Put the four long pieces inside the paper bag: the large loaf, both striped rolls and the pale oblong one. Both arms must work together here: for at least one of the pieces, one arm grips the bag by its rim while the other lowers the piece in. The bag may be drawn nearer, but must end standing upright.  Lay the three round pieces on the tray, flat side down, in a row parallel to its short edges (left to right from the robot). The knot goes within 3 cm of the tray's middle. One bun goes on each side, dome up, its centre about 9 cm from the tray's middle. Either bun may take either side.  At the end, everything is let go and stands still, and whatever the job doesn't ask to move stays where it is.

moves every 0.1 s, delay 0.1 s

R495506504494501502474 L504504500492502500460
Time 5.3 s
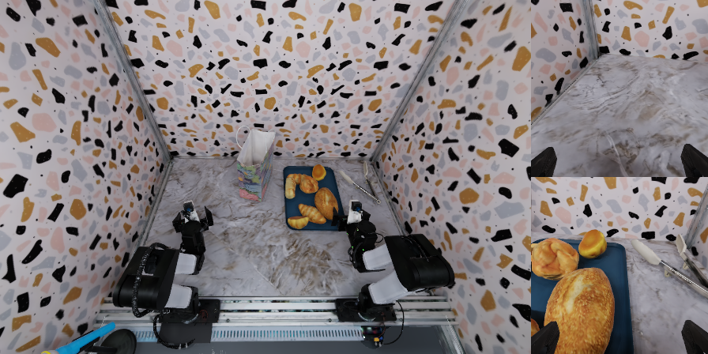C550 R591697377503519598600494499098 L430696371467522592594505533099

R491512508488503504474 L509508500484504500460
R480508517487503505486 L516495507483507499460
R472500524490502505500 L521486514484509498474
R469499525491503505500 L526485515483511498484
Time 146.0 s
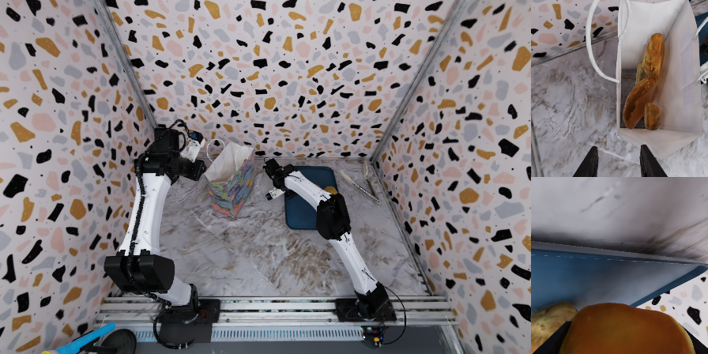C550 R539711415538578550452470583075 L448645385522574564593504464034

R515515487493500490500
R516515486493500490500
R515514486493500490500
R514512486493500490500
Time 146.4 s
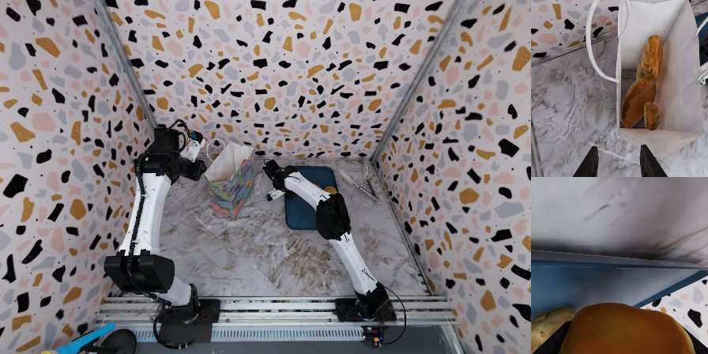C550 R539713414539578550451471583075 L448645385522574564593504464034

R513507488494500491500
R513507488494500491500
R513507488494500491500
R512507488495500491500
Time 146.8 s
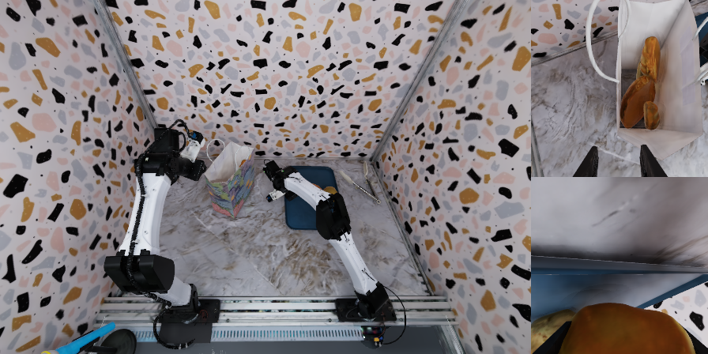C550 R539713414539578549451472583075 L448645385522574564593504464034

R512507488494500492500
R511506489495500493500
R508503492496500495500
R505501494497500497500
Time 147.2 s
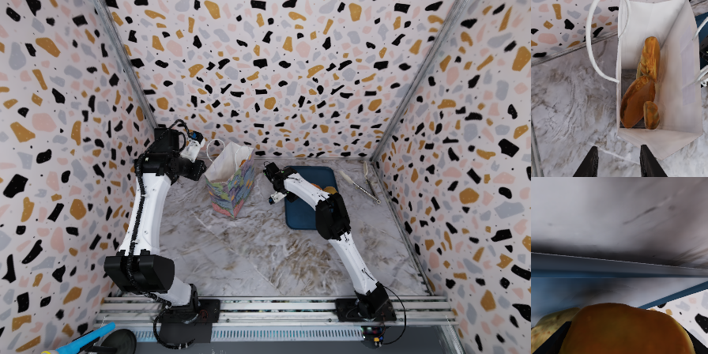C550 R542715412544577547450478584075 L448645385522574564593504464034

R502499498
hold
R499499501
R498498502
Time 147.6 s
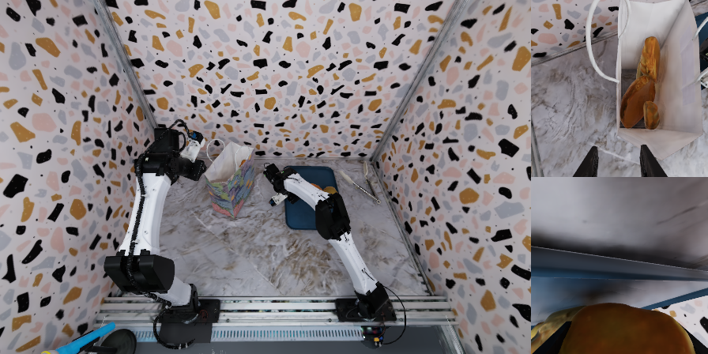C550 R543715411546577545449481584075 L448645385522574564593504464034

R498498502
R498498502
R498498502
R498498501
R498499501
hold
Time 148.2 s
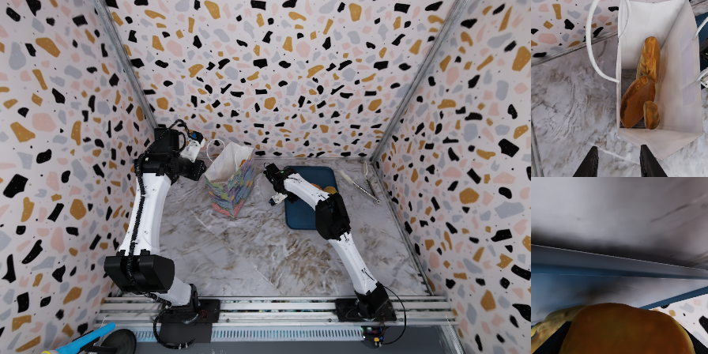C550 R543715411545577545449481584075 L448645385522574564593504464034

hold
hold
hold
R500500500500500501524
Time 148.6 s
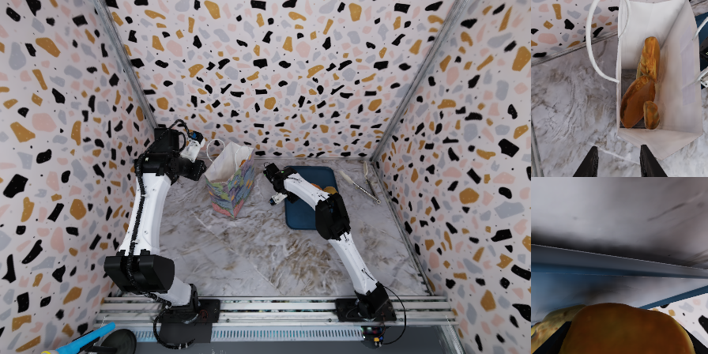C550 R543715411545577545449480584075 L448645385522574564593504464034

R500500500500500501524
R500500500500500500515
hold
hold
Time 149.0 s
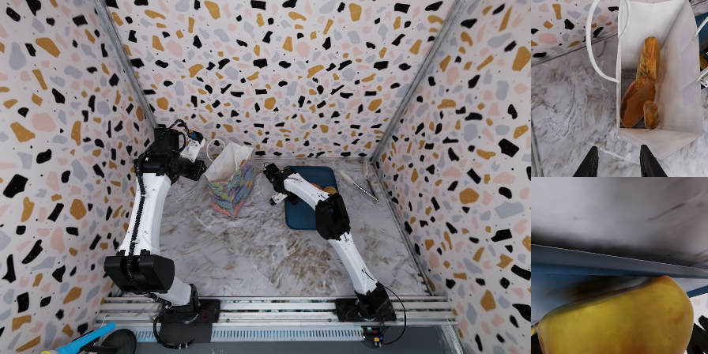C550 R543715411545577545449480584098 L448645385522574564593504464034

hold
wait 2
R503501496498501499500
R506502492497501498500
R504489485495502497500
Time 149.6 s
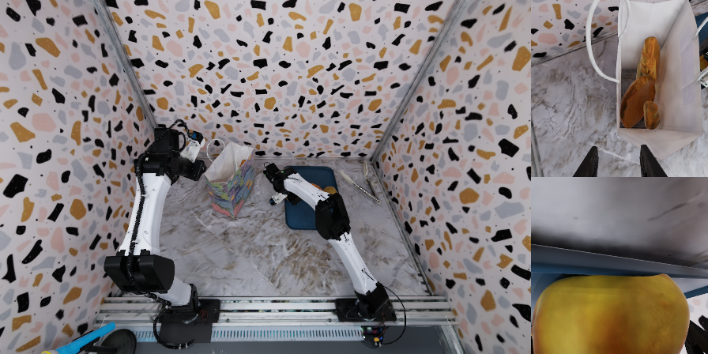C550 R543715411545577545449481584098 L448645385522574564593504464034

R502477480495502497500
R493456483500502500500
R484441487505502504500
R486437487507501505500
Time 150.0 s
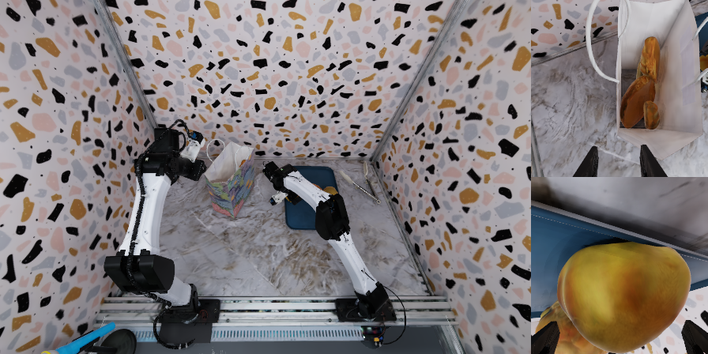C550 R542708408546577543450483585098 L448645385522574564593504464034

R493442485507501504500
R505464479502500500500
R510468480
R508472485
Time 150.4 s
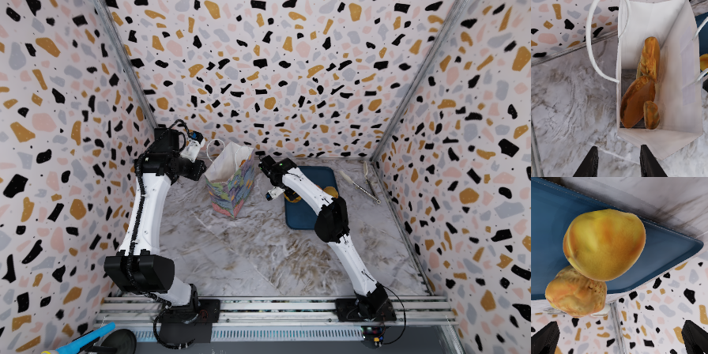C550 R539696404544577545450480584098 L448645385522574564593504464034

R503474494505500502500
R500480498505500502500
R500484498504500501500
R499483499504500501500
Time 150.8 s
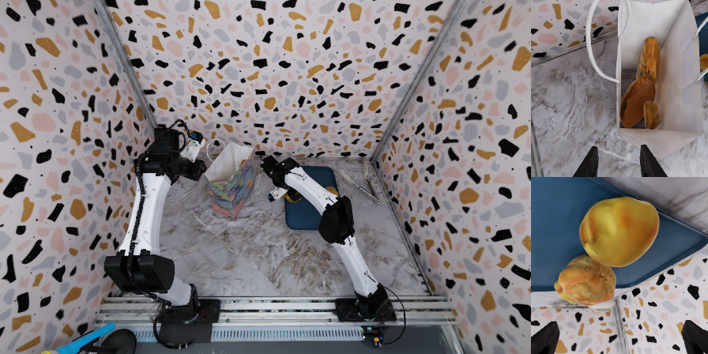C550 R540694403544577546450479584098 L448645385522574564593504464034

R500483499504500501500
R500483499504500501500
R500485499504501501500
R501491500
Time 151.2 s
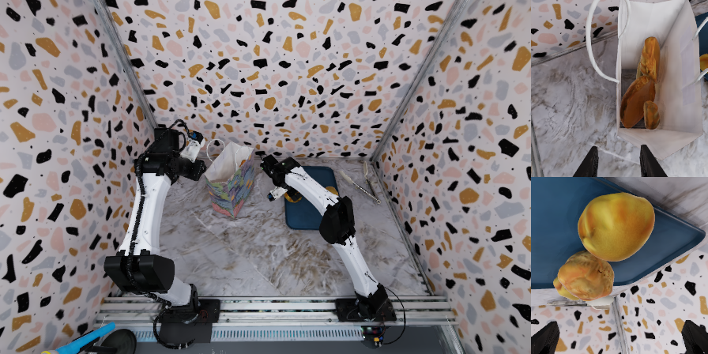C550 R540691403543576548449477583098 L448645385522574564593504464034

hold
R501504500
R500504500
R500504500
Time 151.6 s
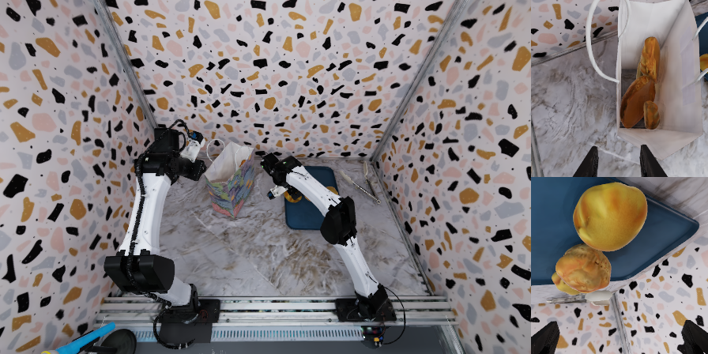C550 R540689403543575550450474583098 L448645385522574564593504464034

R500504500
R500504500
R500504500
R500504500
R500504500
R500504500
R500504500
R500503500
R500503500
R500503500
R500503500
R500503500
R500503500
R500503500
R500502500
hold
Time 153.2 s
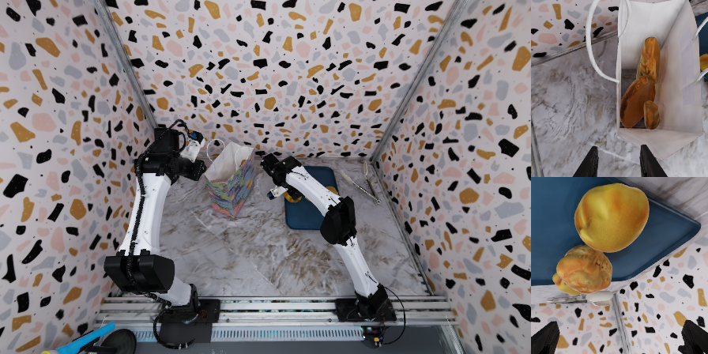C550 R540689402544575549450475583098 L448645385522574564593504464034

hold
hold
hold
hold
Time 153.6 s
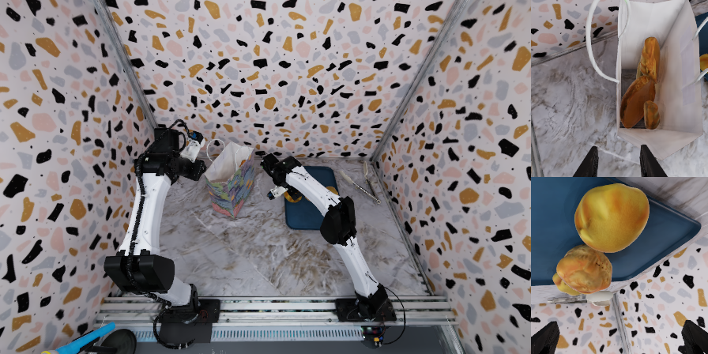C550 R540689402544575549450475583098 L448645385522574564593504464034

hold
hold
hold
hold
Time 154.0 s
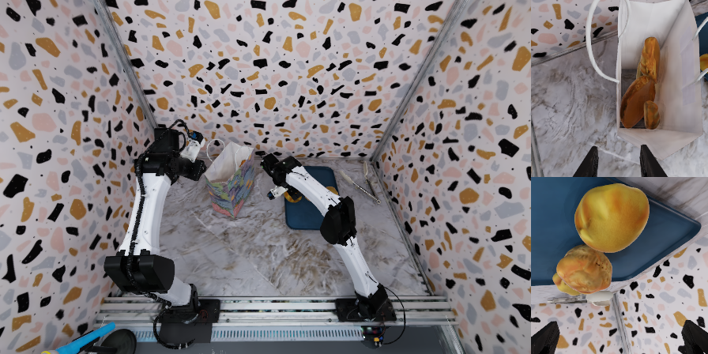C550 R540689402544575549450475583098 L448645385522574564593504464034

done
